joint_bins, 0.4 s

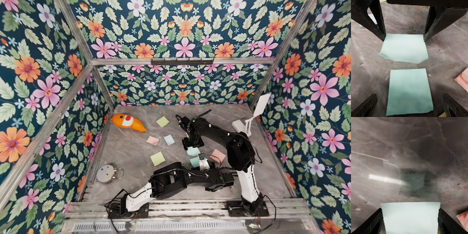R joints 39 124 102 -68 0 27, 321 -42 58, 0 0 -100, 23 -97 0, 74. L joints -78 132 95 -56 -55 -96, 222 -80 43, 81 19 -56, 26 -97 4, 91. Camera -122 62 893, 64 0 -77, -1 -100 -1

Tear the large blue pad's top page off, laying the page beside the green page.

128 128 128 128 128 128 189 135 132 135 128 146 132 251
